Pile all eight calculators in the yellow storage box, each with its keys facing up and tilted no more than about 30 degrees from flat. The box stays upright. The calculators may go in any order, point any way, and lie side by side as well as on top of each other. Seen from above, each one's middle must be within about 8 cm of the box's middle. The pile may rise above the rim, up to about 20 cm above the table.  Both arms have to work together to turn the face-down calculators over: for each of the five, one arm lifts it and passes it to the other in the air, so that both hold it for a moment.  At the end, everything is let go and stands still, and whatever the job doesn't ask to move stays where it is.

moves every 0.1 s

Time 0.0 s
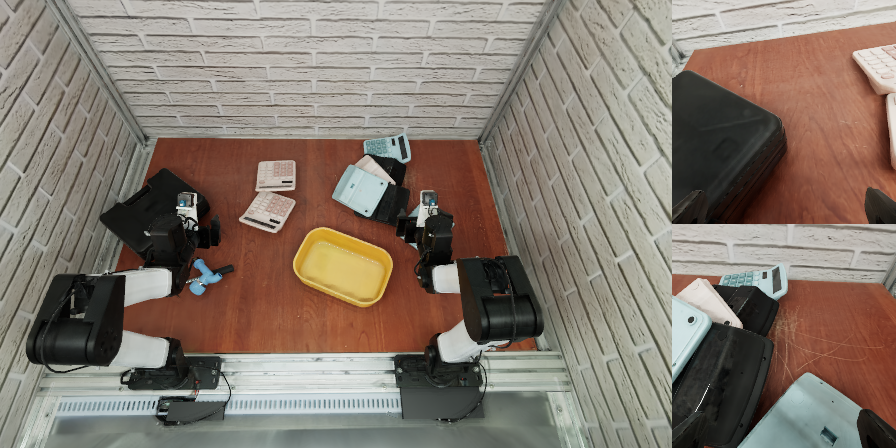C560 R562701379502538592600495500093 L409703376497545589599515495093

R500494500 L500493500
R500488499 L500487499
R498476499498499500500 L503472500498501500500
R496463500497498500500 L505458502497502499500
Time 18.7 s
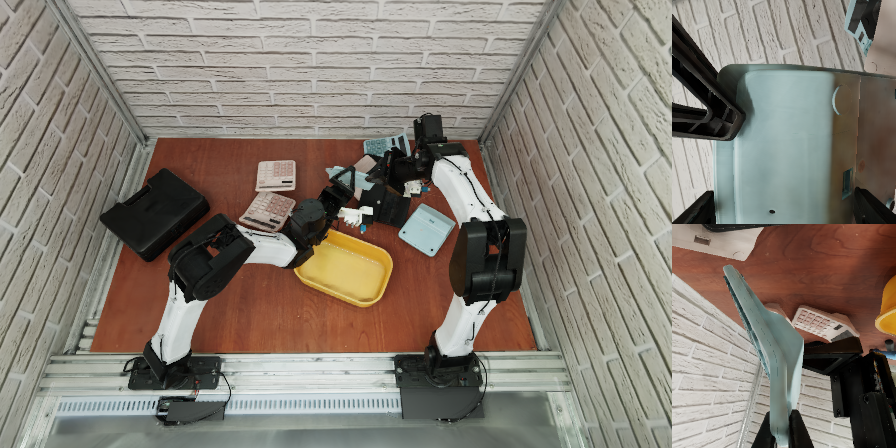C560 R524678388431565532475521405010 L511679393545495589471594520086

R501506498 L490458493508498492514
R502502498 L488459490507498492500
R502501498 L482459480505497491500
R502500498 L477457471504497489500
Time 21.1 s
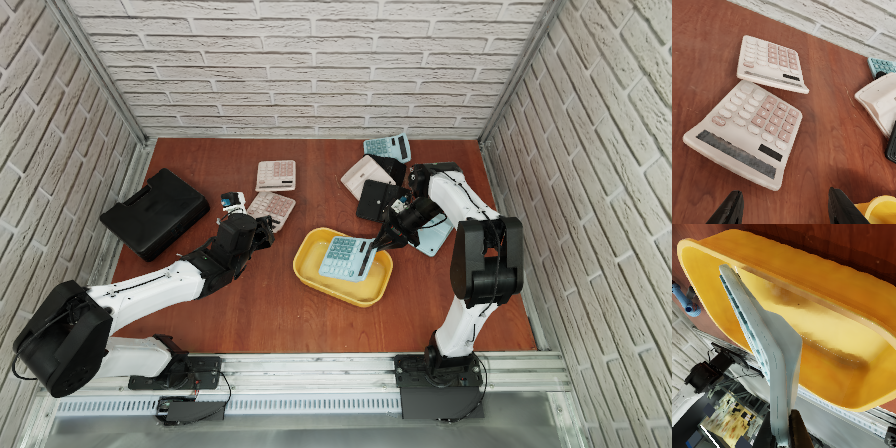C560 R528693348434570472575557466010 L453695367518554582592460506050

R497485493500500504491 L481530487475470455500
R497485493500500504491 L482531487475469455500
R497485493500500504491 L485531489475470458500
R497484494500500504491 L488532490474471461500
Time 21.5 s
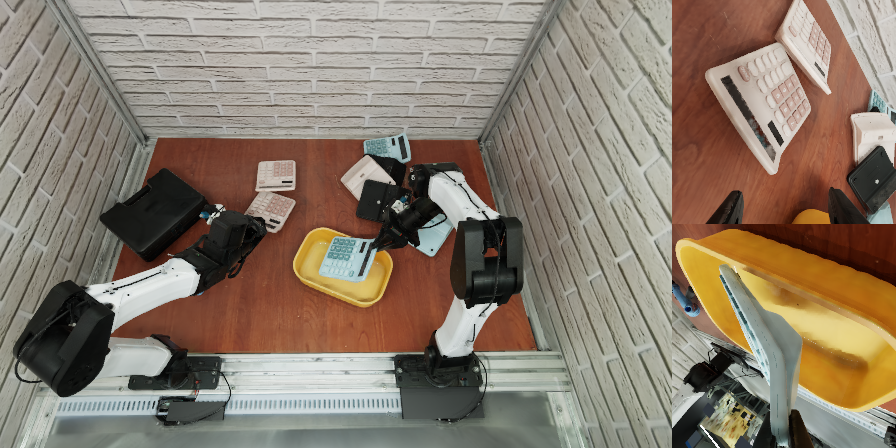C560 R528693348434570472575557467010 L450702365523562575559430540050

R497484494500500504491 L492533494478476469500
R497484494500500504491 L495531498481481476500
R497485494499501504491 L497524502488487485500
R497484494499501504491 L497515506494491491500
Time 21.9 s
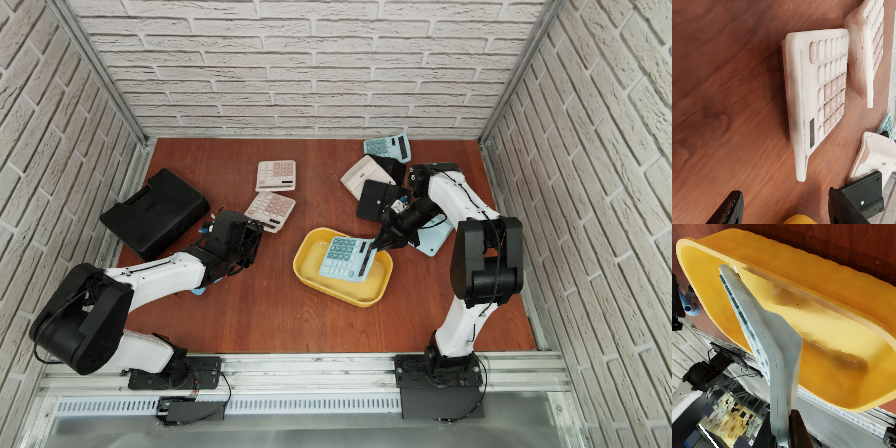C560 R528693348434570472575557467010 L450712364526570566535429562050

R497484494499501504491 L497504507499494495500
R497484494499501504491 L496497506501496497500
R497484494499501504491 L495495505502497499500
R497484494499501504491 L494495504502497500500
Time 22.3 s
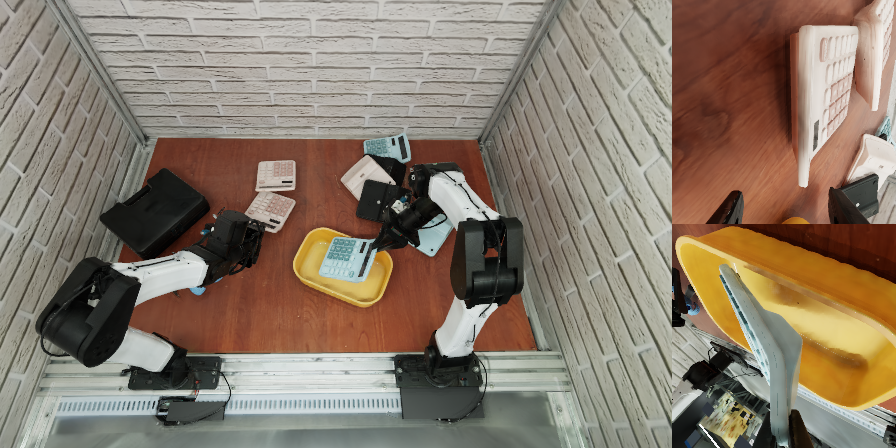C560 R528693347434570472575557467010 L451713365527570566531429563050

R496486495500501504491 L493496504501497501500
R497489497500501504491 L493497503501497501500
R497494500500501503491 L493497503501497501500
R498497501 L493498502501497501500
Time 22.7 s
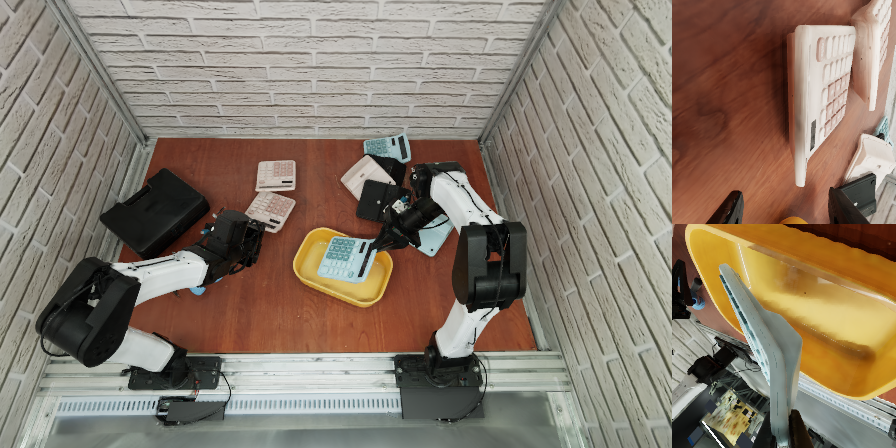C560 R528690346433569472574559467010 L451713365527570566530428563050

R498498501 L493498502501497501500
R499498501 L492498502501497501500
R499498501 L492498502501497502500
R499498501 L492499502500497502500
R499498501 L492499502500497502500
R499498501 L492499502500497502500
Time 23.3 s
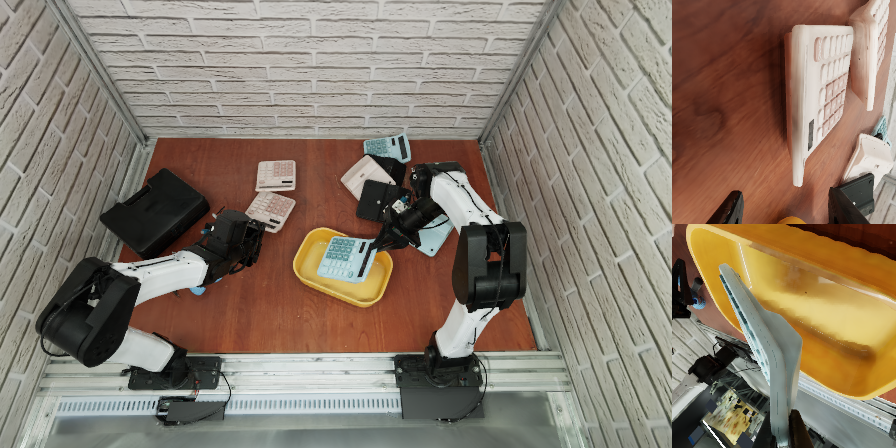C560 R528690346433568472574559467010 L451713365528569567530428563050

R499498501 L492499501500497502500
R499498501 L492499501500497502500
L492499501500498502500
L492499501500498502500
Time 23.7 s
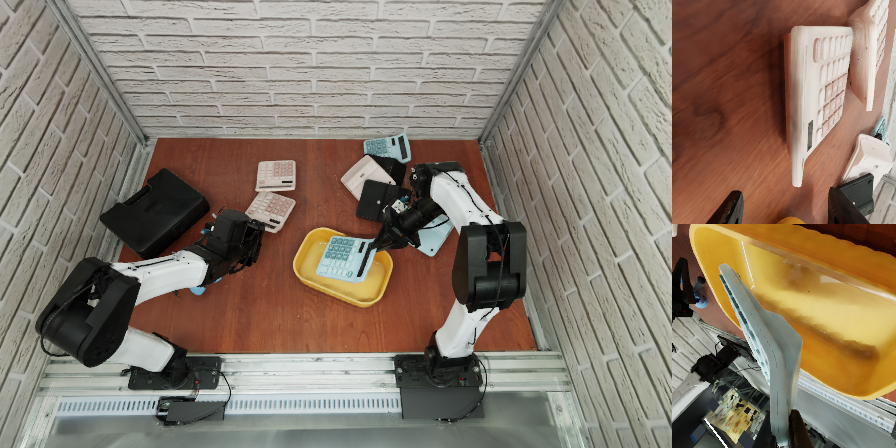C560 R527690346432568472573560466010 L451713366527569567529428563050

L493499501
L494499500
L494499500
L494499500
L494499500
L494499500
L494499500
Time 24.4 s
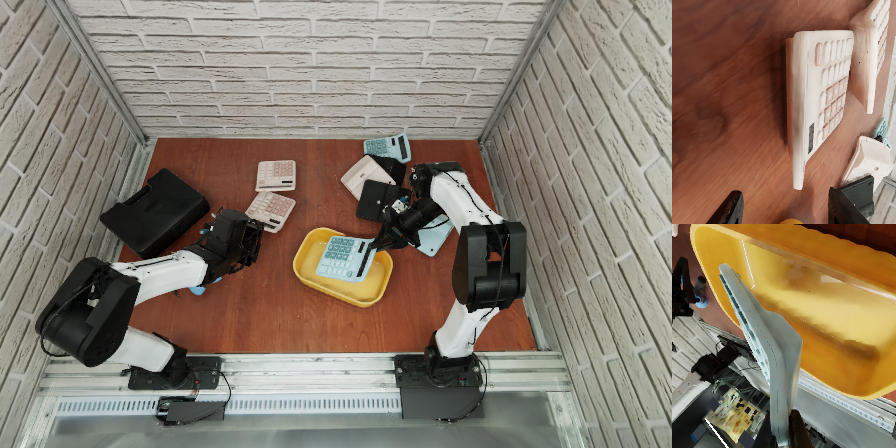C560 R527690346432567472573560466010 L450713366527570567529428563050

L495499500
L496498501
L498497501
L499497501
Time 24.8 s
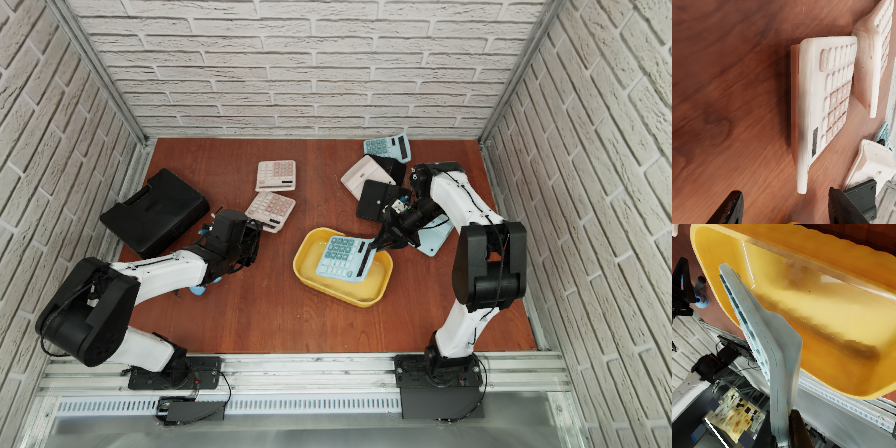C560 R527689346432567472573560466010 L449713365526570566530429564050

L499497501
L499496501
L499496501
L499496501
R502503498500502501491 L500498503
R504506496500504501491 L501499505502499499500
R506516492499506502491 L502504510
R508526490499509502491 L504508515501499498500
R507536493499508502491 L506512519
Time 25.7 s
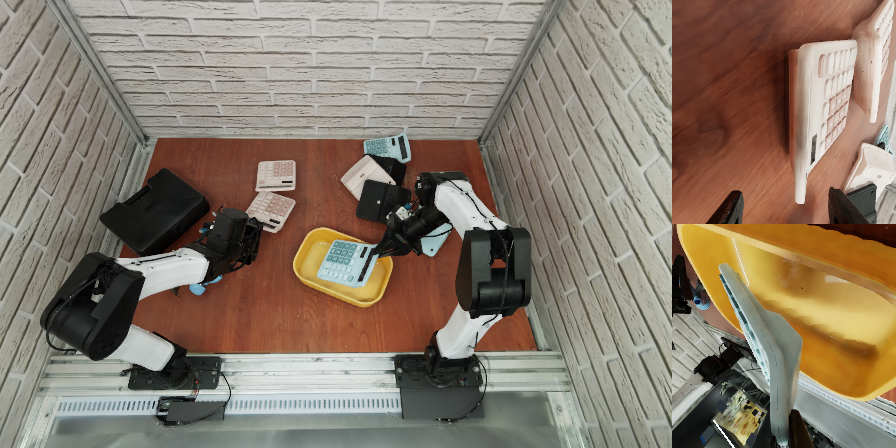C560 R529693342429566475570560461010 L449715368525570566529429564050

R504540498501506502491 L508513520501499497500
R502538503503504501491 L509511519501500497486
R501535505503502501491 L510510518501500497486
R501529505 L510508517502500497493
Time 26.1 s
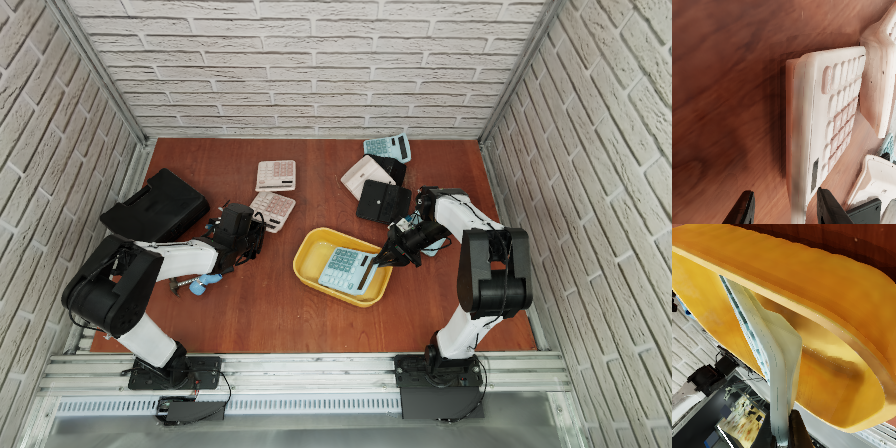C560 R530702341428565478568562461010 L451719373524571567528429565037

R501525505 L509508515502501497500
R500519502 L507508510501501497500
R500515501498501499491 L506506507
R498513502496500497519 L505503505501501498463
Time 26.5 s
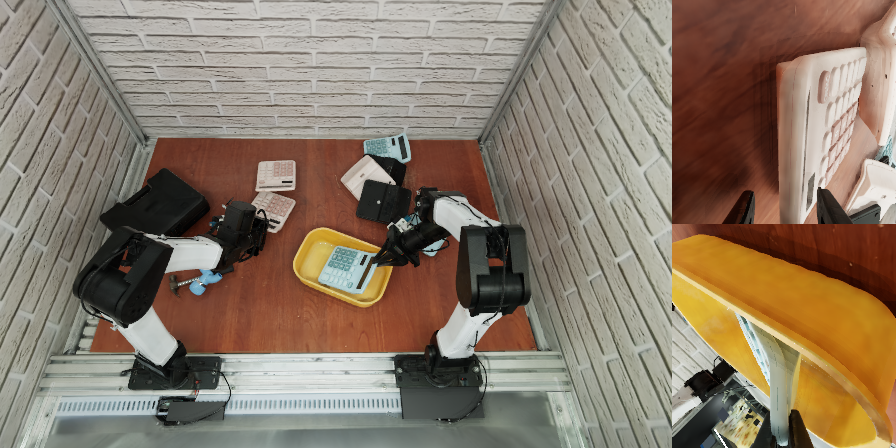C560 R530704343427566480568563462011 L452720376525570567527428564026

R497513503494498495519 L505502504500501498463
R498513507492497490531 L504503502500501498486
R499512508491495485517 L504504501500501498488
R508509506489495480509 L504503501500501498488
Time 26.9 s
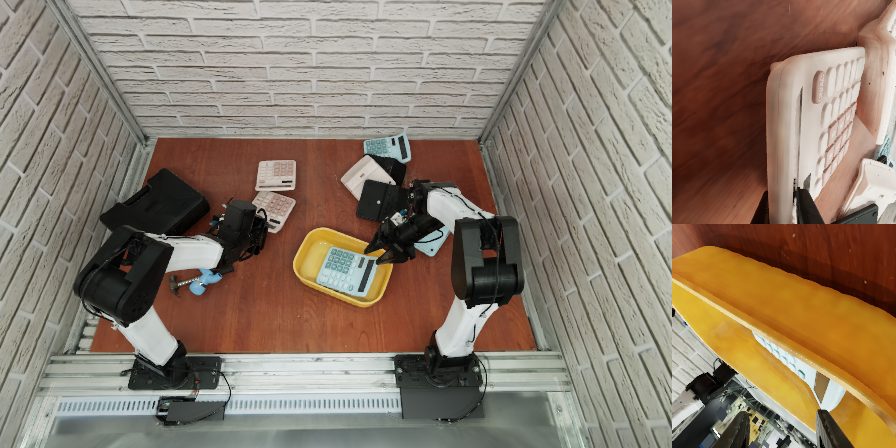C560 R527703347431568476571559462043 L452720377525570567527428564014

R518507504488497477500 L503503500500501498488
R528503509491499477500 L502502497
R534500514495499477500 L500500492
R540502532504500478500 L498495486
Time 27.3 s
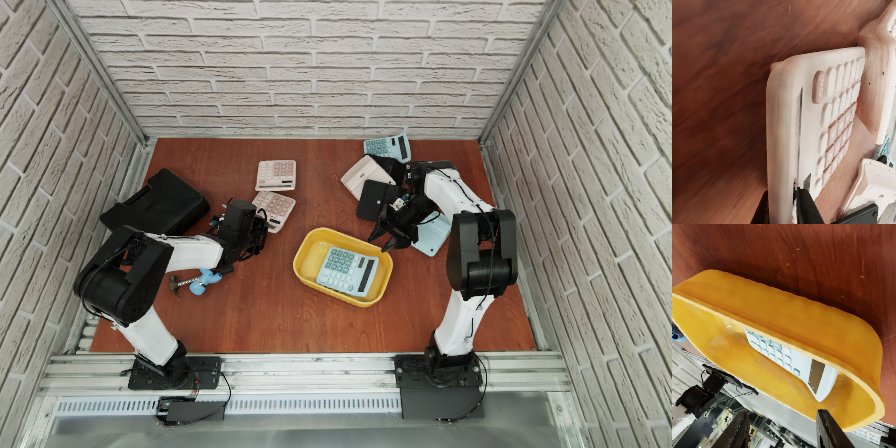C560 R531698354442578475580548463043 L452720376525570567527428564014

R545506547512501478500 L495490479
R550512563520502478500 L496479480
R552516574526501477500 L498469485
R550520582529501476500 L506460489501505498490
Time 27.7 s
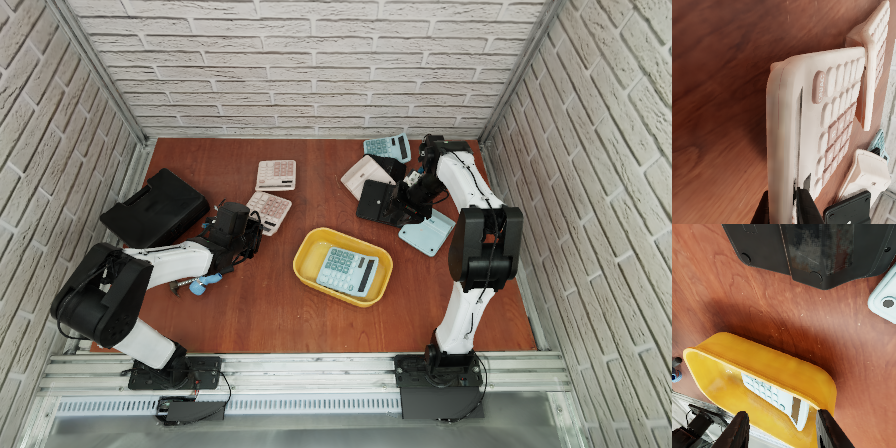C560 R542695372454588495585543469043 L450713371525570567527428564014

R549522586531501476500 L511455489500510498490
R540526575526501479540 L525449486500524498490
R534529565522501482540 L536446481500536498490
R524529547515501486530 L544452473500548498490
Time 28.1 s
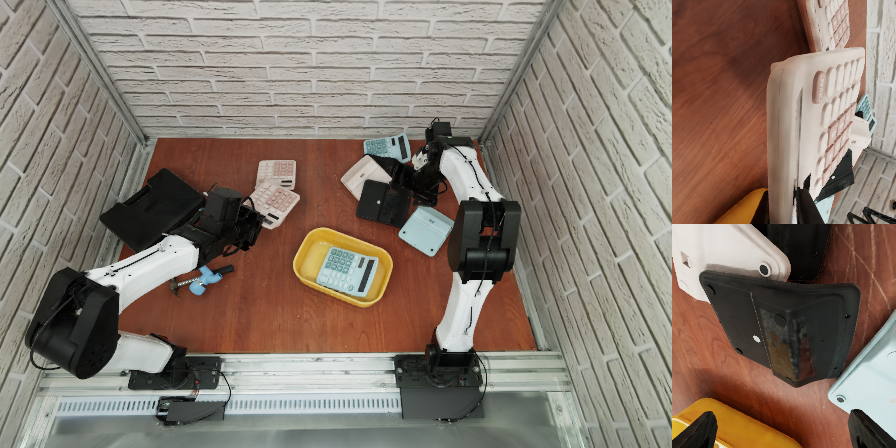C560 R550698390465592516590538478085 L455697369539568562539427556013

R517528535510501489510 L549458466499555498490
R514522524507502491505 L551470460499560498490
R513519517504502492500 L553477457499562497490
R512518513503502493500 L553493456499563496490
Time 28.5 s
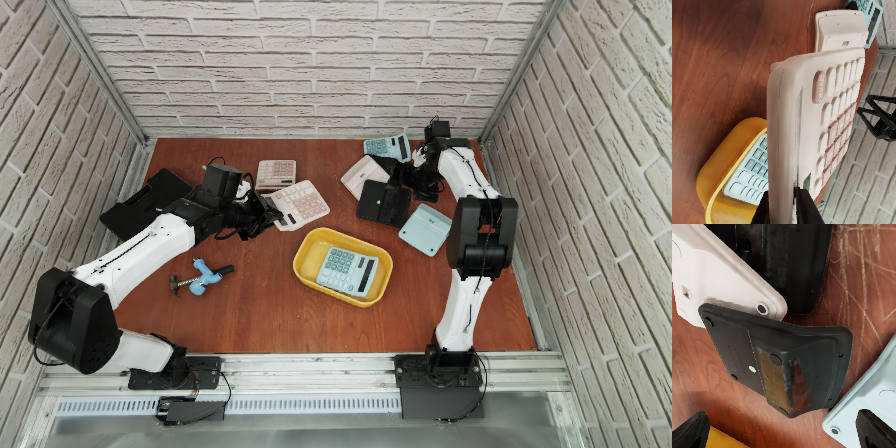C560 R551700395468592522591537481092 L469685363565568533562427529013

R511519510502502493500 L552503453498564496490
R511519510501501493500 L551512452499563494490
R511519509501501493500 L550514451499561493490
R511519508500502493500 L540518456499551491490
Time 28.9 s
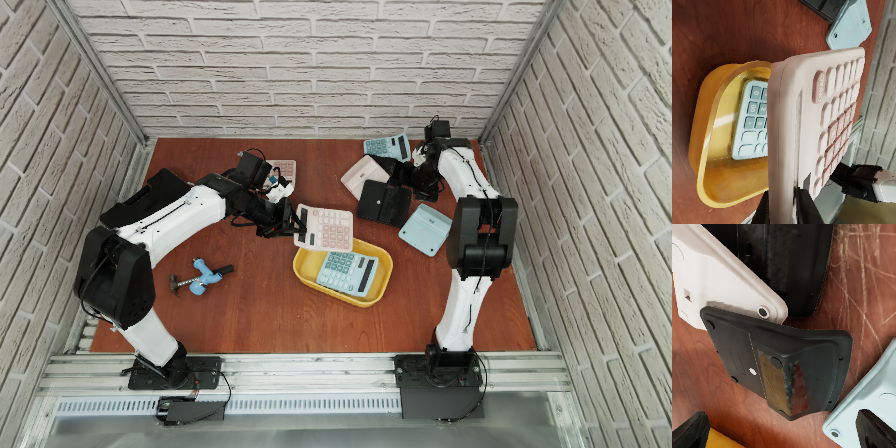C560 R551700395468592523591537481092 L483691355572569492569428492013

R511519508500502493500 L530521462498541491490
R511519508500502493500 L517517471498527492490
R511519508500502493500 L512512479498517492490
R511519508500502493500 L509503485498510492490
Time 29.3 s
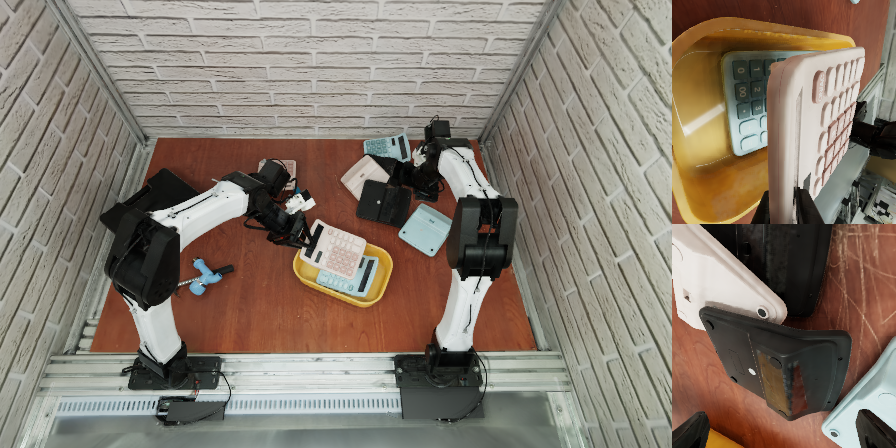C560 R551700395468592523591536481092 L487697350568568474564427475013

R511519508500502494500 L509499488497507493490
R511519508500502494500 L509499488496505494490
R510519508500502494500 L509499488495504494490
R510519508500502494500 L509499488494504494490
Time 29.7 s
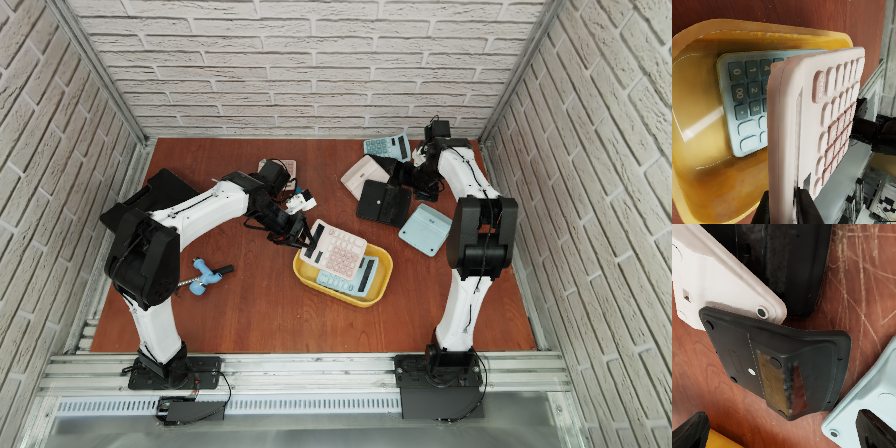C560 R551700395468592523591536481092 L488697349568568474562427472013

R510519508500502494500 L509499488494504494490
R510519508500502494500 L509499489494504495490
R510519508500502494500 L508500489494503495490
R509516507500501494500 L508500489494503495490
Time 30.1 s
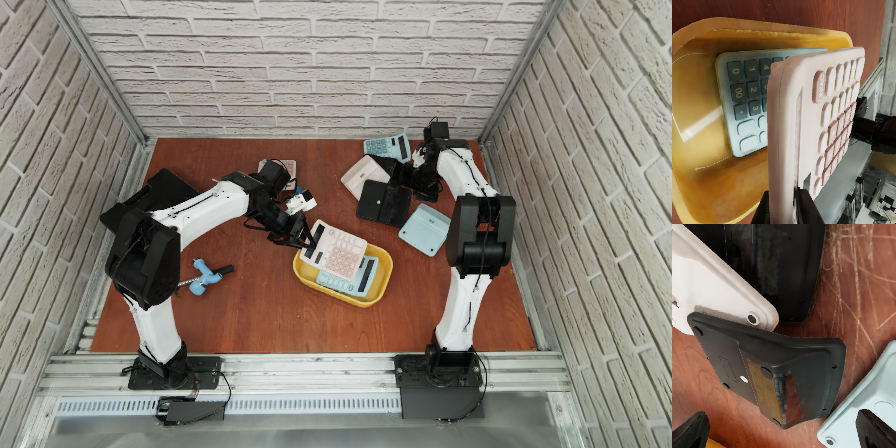C560 R552703396470593522592534480092 L488697349569568473562427472013

R507510505501501496500 L508499489494503495490
R505504502501501497500 L508499489494503495490
R503502501 L508499489494503495490
R502502500 L508499489494503495490
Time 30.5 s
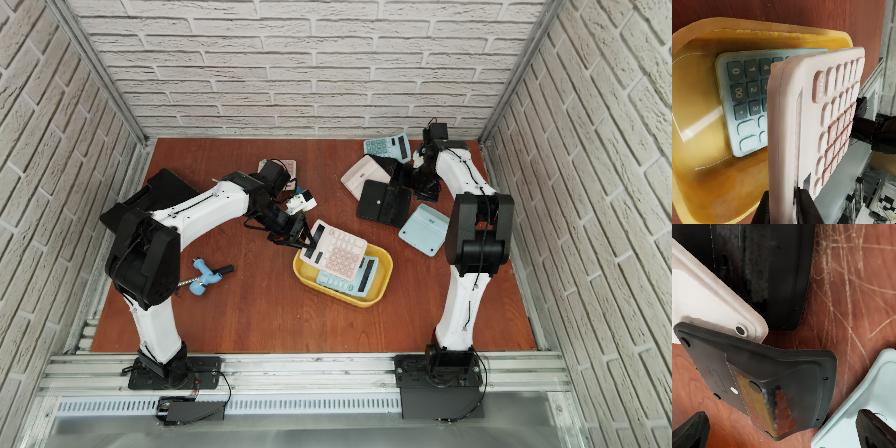C560 R553704398473593523593532480092 L488697349569568473562426472013

R502502499 L508499489494503495490
R501502499 L508499490495503495490
R501502499 L506499492496502496490
R501502499 L503499495498501498490
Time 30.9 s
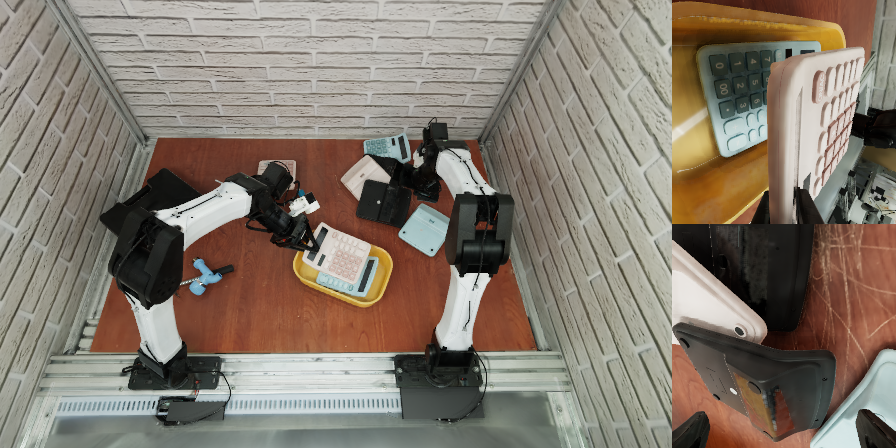C560 R553704398473593523593532480092 L490697347570564470559424473013

R501502499 L501499497
R501502499 L501500497
R501502498 L501500497
R501502498 L501500497
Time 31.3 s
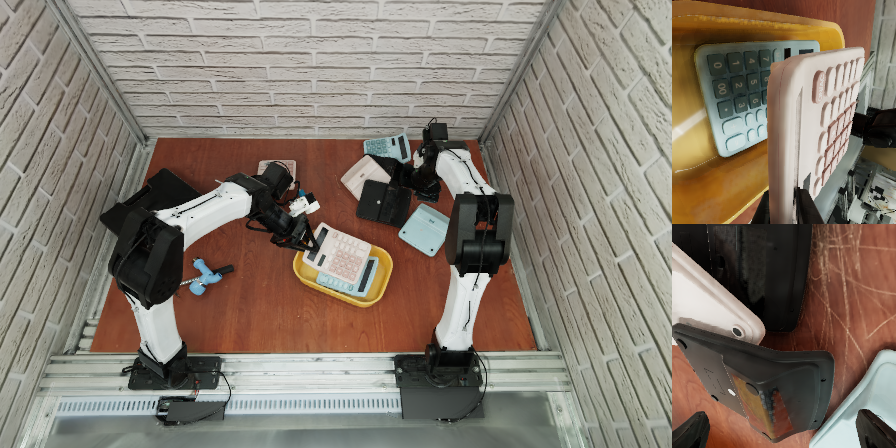C560 R554704398474594523593531480092 L490697347570564469559423473013

L501500497
L500500498
L500500498
L500500498
L500500498
L500500498
L500500498
L500500498
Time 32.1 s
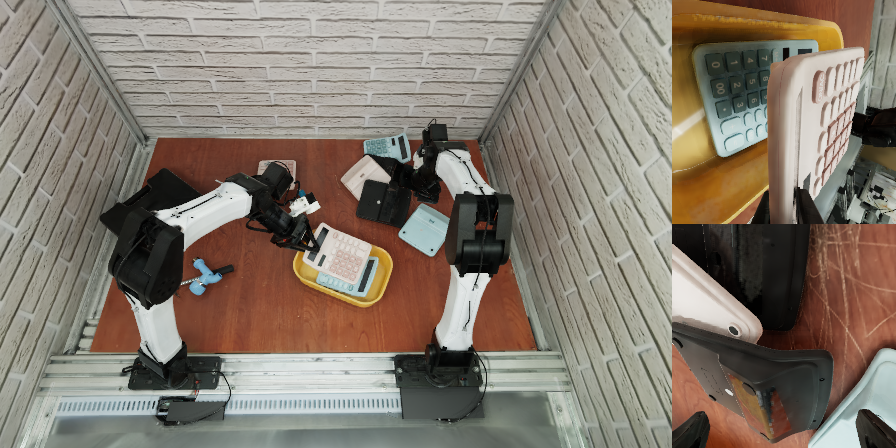C560 R554705397474594523593531479092 L490697347570564469558423474013

hold
hold
hold
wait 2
R499502501502499500500 L501504500501501501490
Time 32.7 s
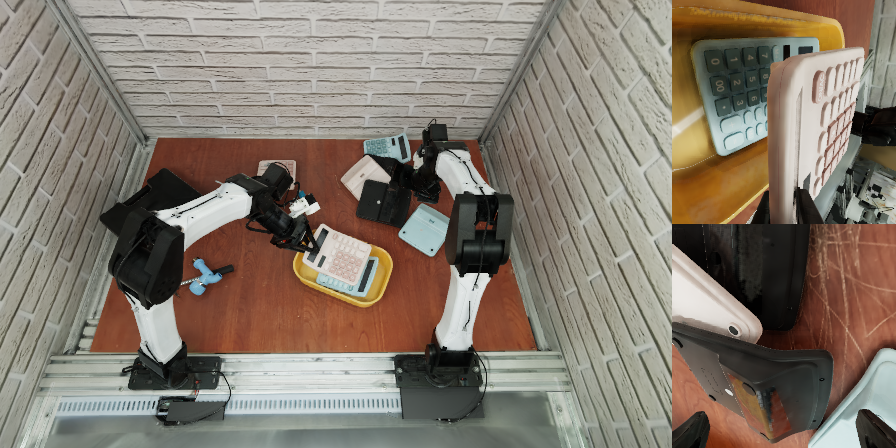C560 R554705397474594523593531479092 L490697347570564469558423474013

R499505502504499500500 L502508501503501503490
R497511504506499500500 L504519501505502506490
R496512508510498500500 L504530502506502510490
R493508513511498500500 L502538504506501510490
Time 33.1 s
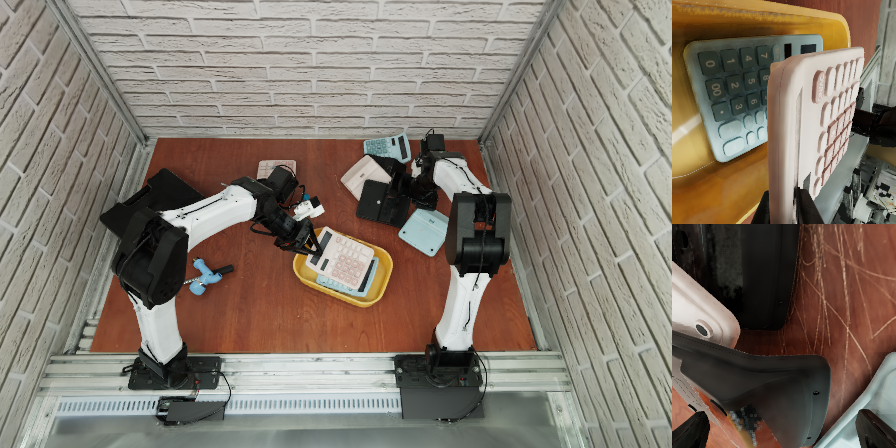C560 R554712396473593524593532480092 L492701345568566468559425470013

R491504517512498500500 L499541506505500510490
R491501518510499499500 L496533507505499507490
R491504517508499499500 L497525508505498505490
R493504513505499498500 L498516508505498504490
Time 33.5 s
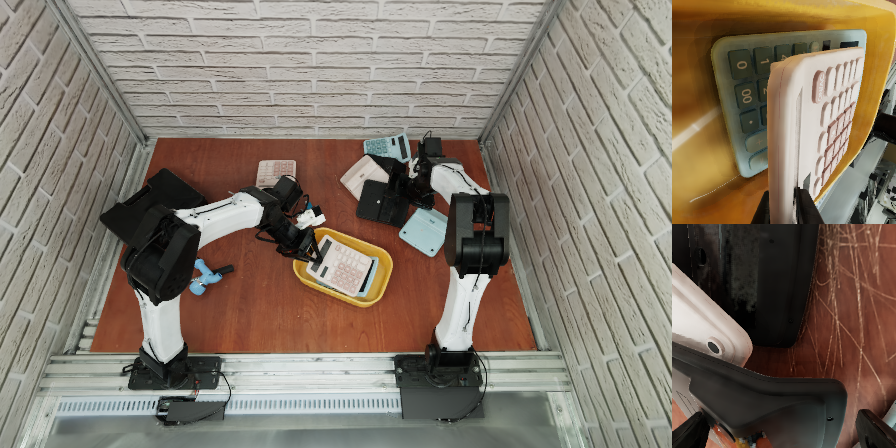C560 R552713399473591531593533484092 L491709345565570469563428469013

R495505509 L499511508504499505490
R495506505 L499510507505498509516
R495506503 L499511505506498513516
R496507502500500500468 L497510506509496519529
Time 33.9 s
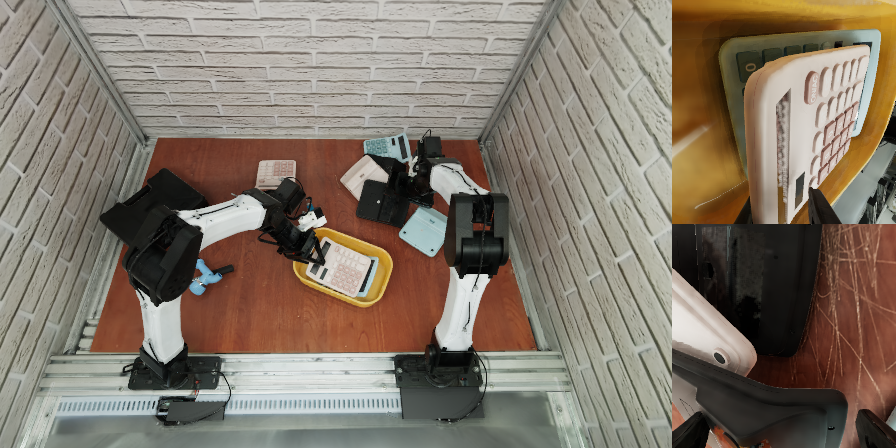C560 R552713400474591533593533484086 L492711345561574471566433467031

R496507501499500501468 L495509508512495524517
R499508500499500500481 L490500511513495526509
R500509500499500500481 L485492514514495527500
R500508500499500500481 L480473513516496522500
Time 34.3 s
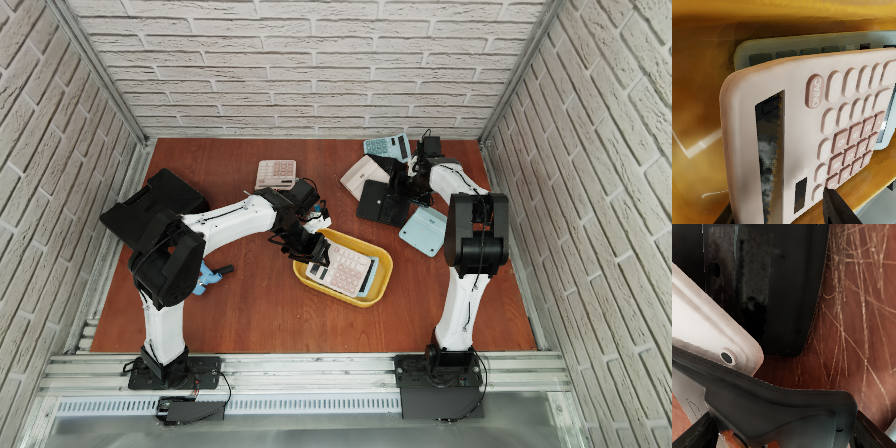C560 R552713400473590533593533485080 L492711345545587479577450461044

R500507500 L476459510518498518500
R500500500 L477442502527504512500
R500493500 L481427498536510506500
R499479499498501500490 L486426494545516502500
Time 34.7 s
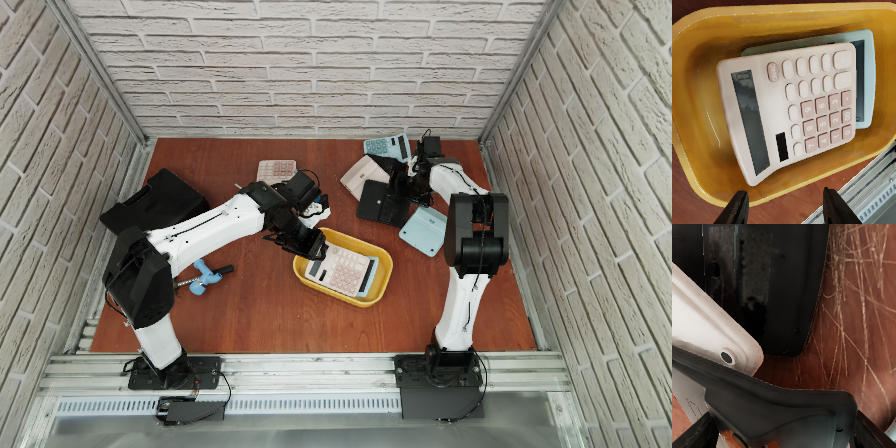C560 R552712400473591532593533484080 L489692343541591498576465445044

R499465497 L486435492549519502500
R495456492495507504490 L488450498551520505500
R491451485492513507490 L494456507554520505500
R484453471485524513490 L500460515556520506500
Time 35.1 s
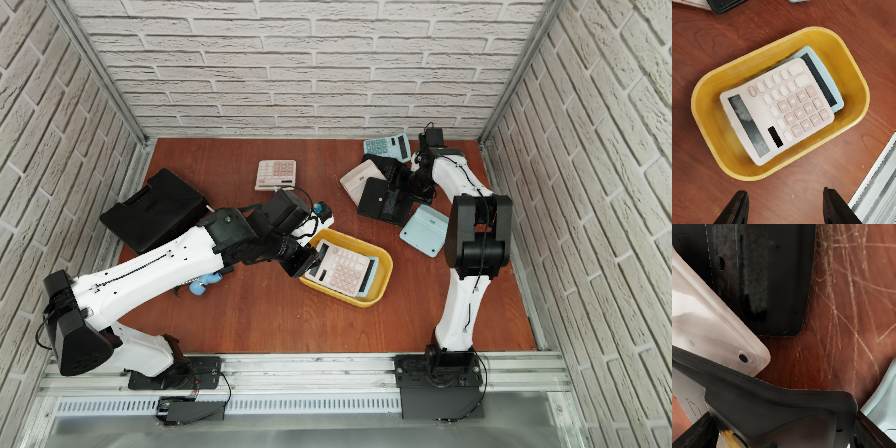C560 R552705397474593527591533474080 L489675335546585526557495418044

R477457461479531517490 L504459519558520507500
R470463452473537520490 L509459523559518509500
R465467448470540523490 L513460524560517510500
R465467446468542524490 L516465524560515514500
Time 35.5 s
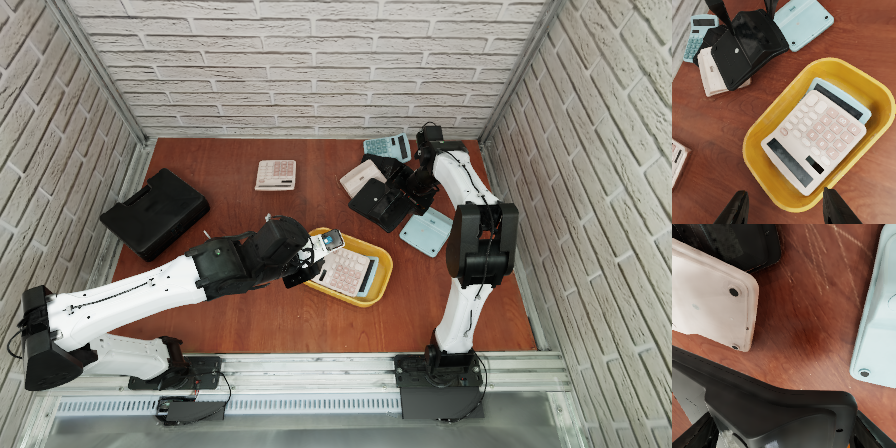C560 R546698384468594514570534437080 L493668335552569551530541414044

R465467446468544524490 L518468524560513516500
R465469443467544525490 L520472523559510520500
R464472441465544525490 L521475522558508522500
R467474448468538523490 L521485520556505526500
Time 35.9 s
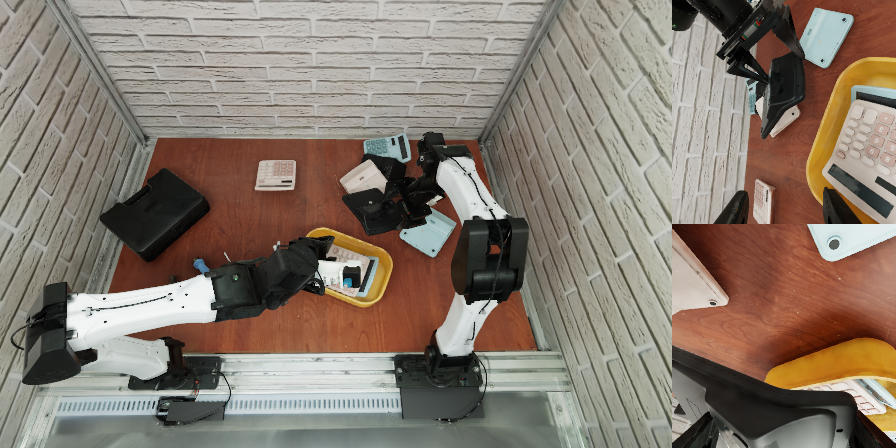C560 R539691368454588505530520407080 L502667335554548569499583444044

R470475457472533520490 L519494518554502529500
R476480471480523516490 L516501516550500531500
R480484480486515512490 L514504514546498531500
R485487488492508509490 L511502517538496525500
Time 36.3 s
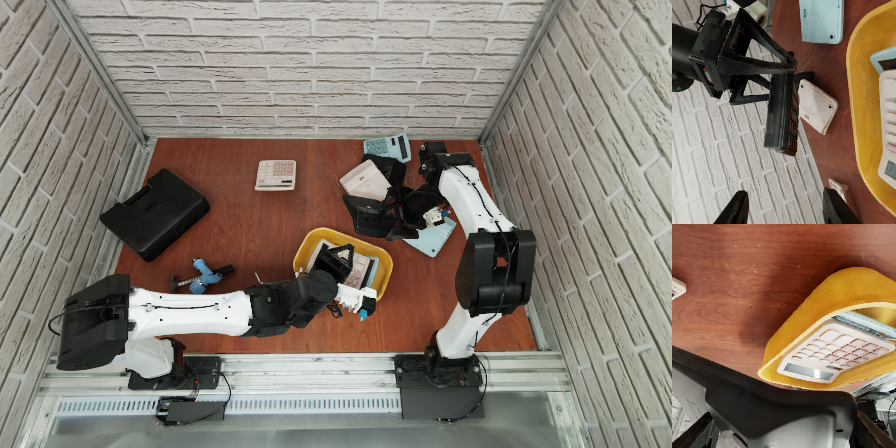C560 R535688360445583501505505400080 L510675336549533580462591486044

R488488491495504507490 L509500520531494519500
R489489492497502505490 L505493522521493510500
R490488493498501505490 L501488522514492503500
R491489493499500505490 L497484519509492498500
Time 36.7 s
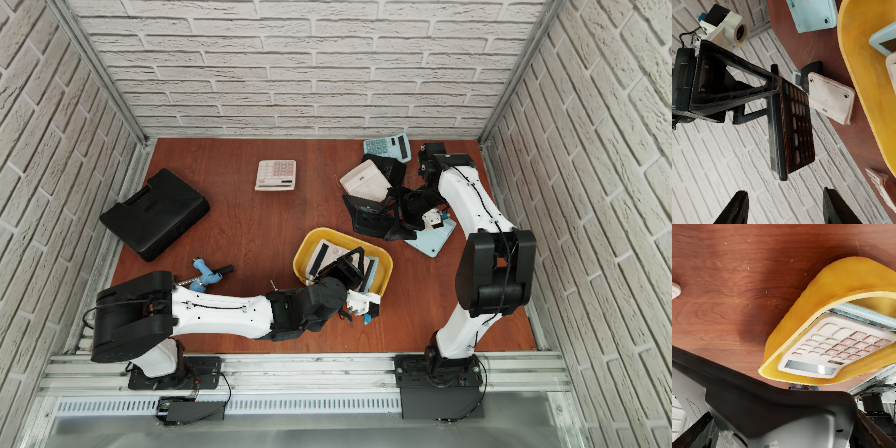C560 R534688360444583501501502400080 L515679338548526584447585504044

R491489493499499505490 L496483517507491496500
R491489493499499504490 L495484515505491495500
R491489494499499504490 L495486513504491495500
R491489494499499504490 L494486513503491495500
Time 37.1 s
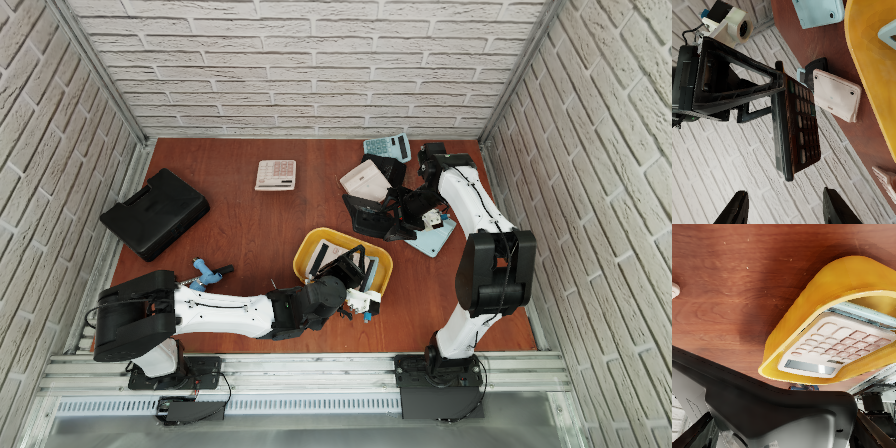C560 R534688360444583501501502400080 L515679338548524585447585505044

R491489494500499504490 L494487513503491495500
R491489494500499504490 L494487513503491495500
R491489494500499504490 L494487513503491495500
R492490494500499504490 L494487513503491495500
R492490494499499504490 L494487513503491495500
R493491494499499504490 L494488511503492496500
R494493495499499504490 L495492508502494497500
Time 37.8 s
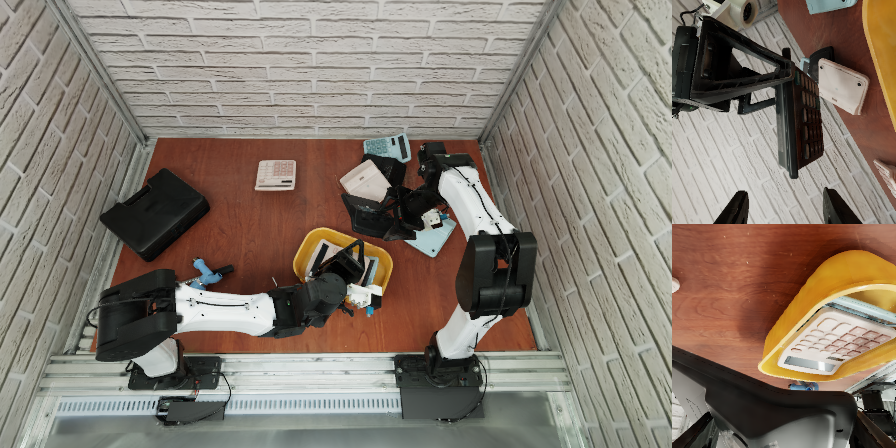C560 R534687360443582501501503400080 L514676341544521587449586505044

R494493495499499504490 L497496504501496498500
R494493495499499503490 L498498502
R494493495499499503490 L498499502
R495494495499499503490 L499499501
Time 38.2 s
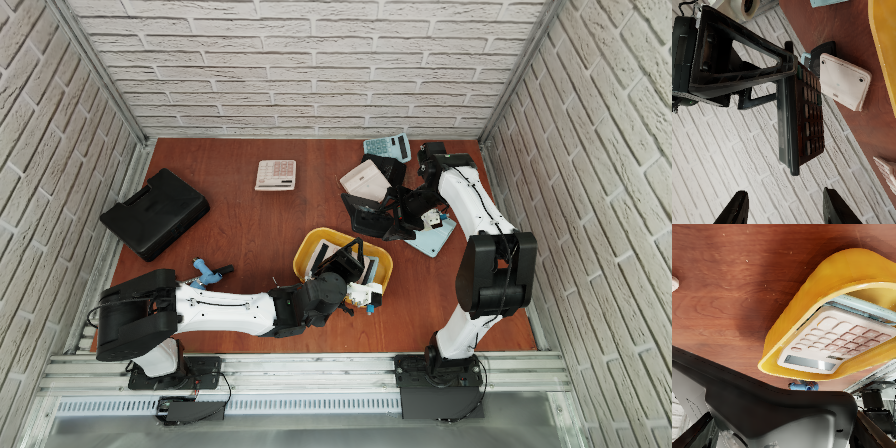C560 R533687360443582501501502400080 L514676341542520588450586504044

R495494495499499503490
R495494495499499503490 L499499501
R494493495499499503490
R495494495499499503490
R495494495
R496494496
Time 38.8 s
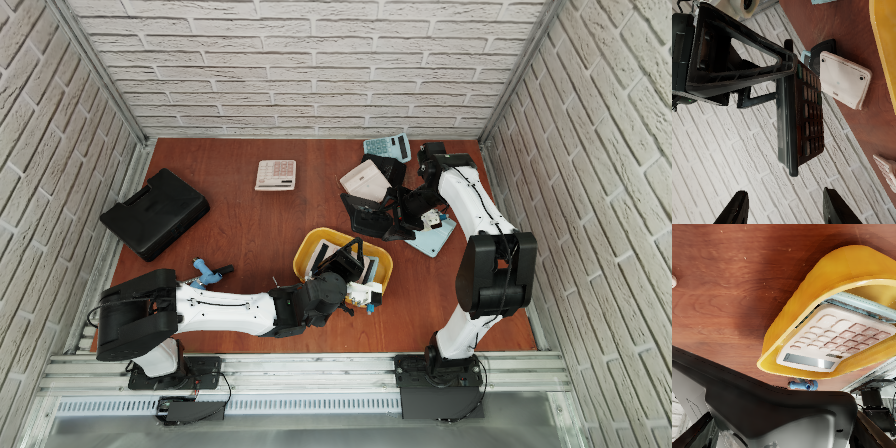C560 R533687359442581501501502400080 L513675342542520589450586504044

R496495496
R496495496
R496495496
R496495496
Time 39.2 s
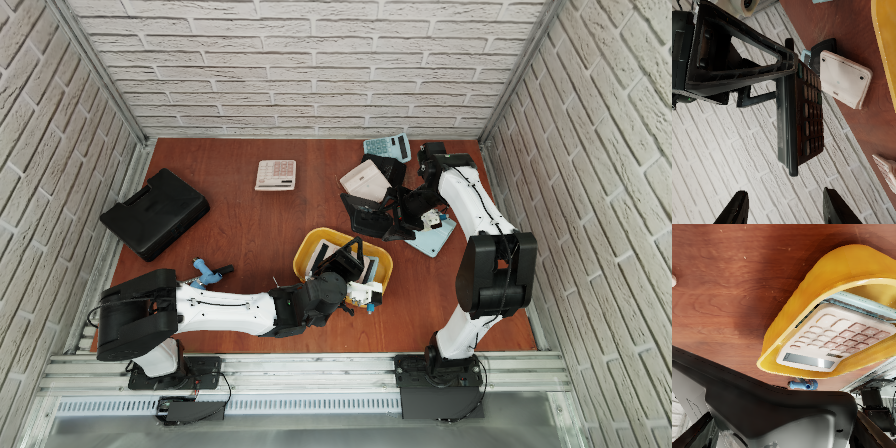C560 R533687359442581501501502400080 L513675342541520589450587504044

R496495496
R497496497
R498497498
hold
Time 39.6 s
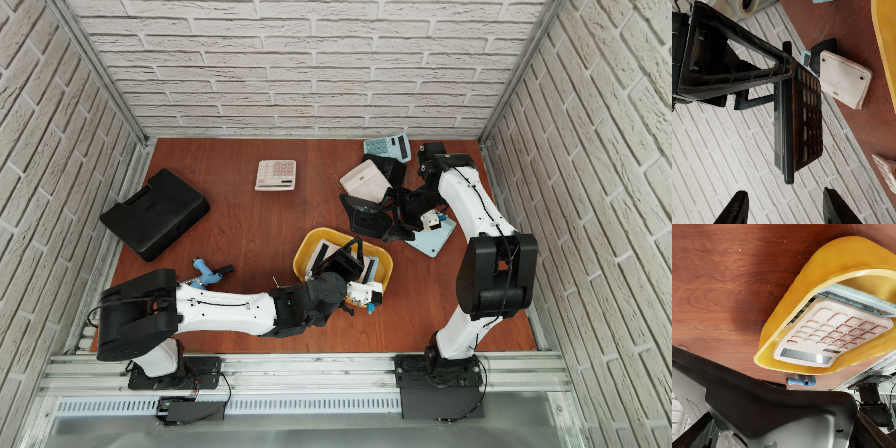C560 R532686358441581500502501400080 L513675342541520589450587504044

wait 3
L501500504
L502501507
L504502515499500501500
L505503522498499501500
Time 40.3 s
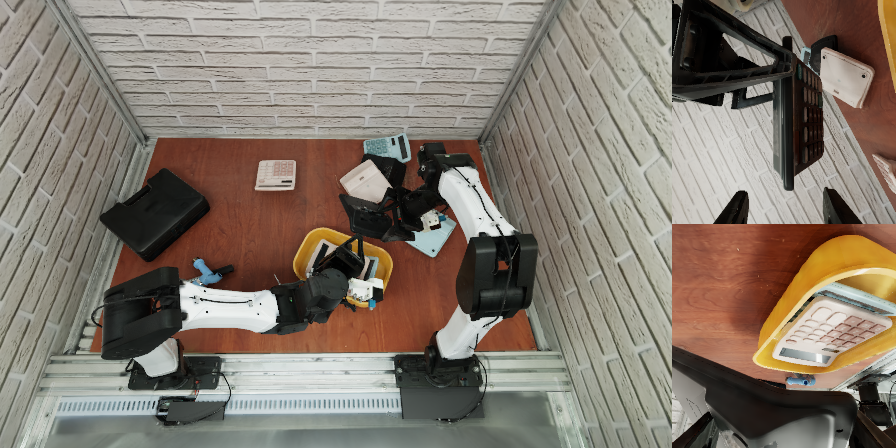C560 R532686358441580500502501400080 L514675345540519590451587503044

L508505525
L510508525498501502500
L510511520498502503500
L510511517499503503500
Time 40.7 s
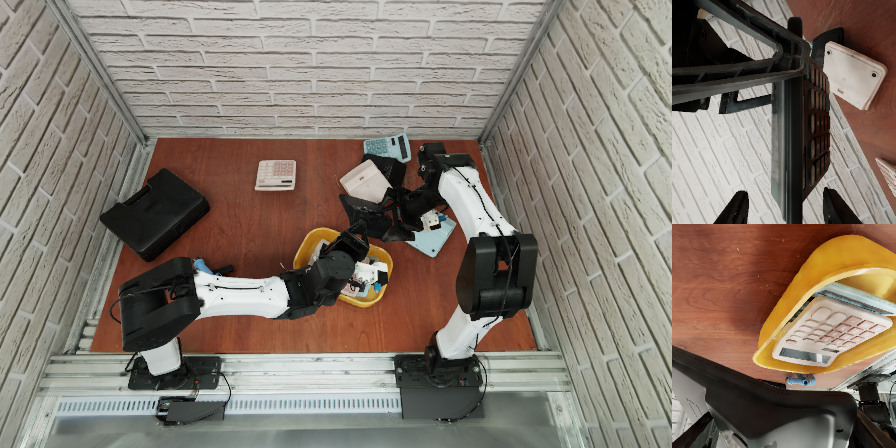C560 R532686358441580500502501400080 L516676354538520590452588501044

L508508510499503503500
L506505506499503503500
L504502502500503502500
L503502501500503502500
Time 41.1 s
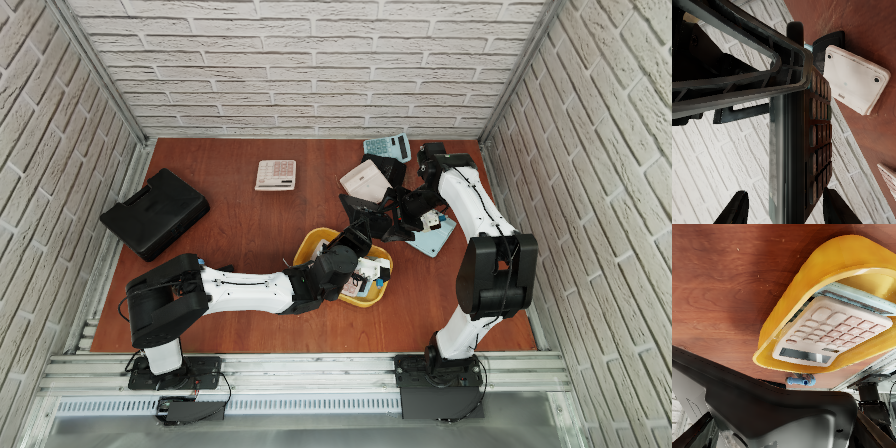C560 R532686358441580500502501400080 L518677356539521590452588501044

L501504500500502503460
L501504500500502503460
L501503500500502503478
L501503500500502502487
